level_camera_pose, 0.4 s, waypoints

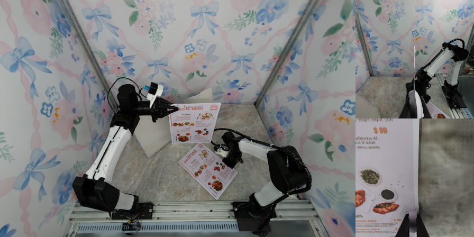R 295 869 351, 3 100 -5, 71 1 70, 8. L -18 431 410, 100 0 0, 0 -2 -100, 8. Camera 885, -1 77 64, 100 2 0
R574717338503600495571501570008 L495608353600500500500498400008

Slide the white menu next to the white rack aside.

R572716341500600498570501572026 L495608353600500500500498400000
